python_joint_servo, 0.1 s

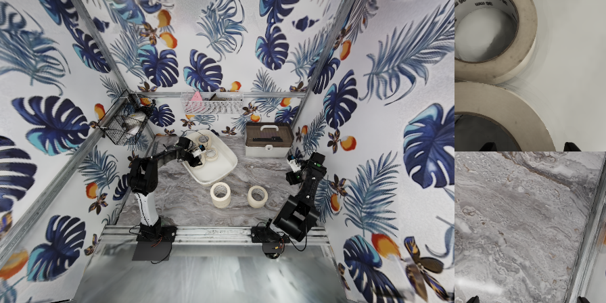R joints -36 77 67 -59 -15 -52, 265 -445 164, 42 0 -91, 28 -95 12, 64. L joints -15 115 83 -33 23 38, 438 124 72, 29 -47 -83, -84 -54 1, 46. Camera -152 -79 891, 64 1 -77, 1 -100 0
right.servo_j([-0.632, 1.346, 1.164, -1.025, -0.258, -0.901])
right.gripper.move(0.064)
left.servo_j([-0.257, 2.006, 1.452, -0.574, 0.399, 0.664])
left.gripper.move(0.046)

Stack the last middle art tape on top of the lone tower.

right.gripper.move(0.065)
left.servo_j([-0.270, 2.023, 1.451, -0.554, 0.383, 0.657])
left.gripper.move(0.047)
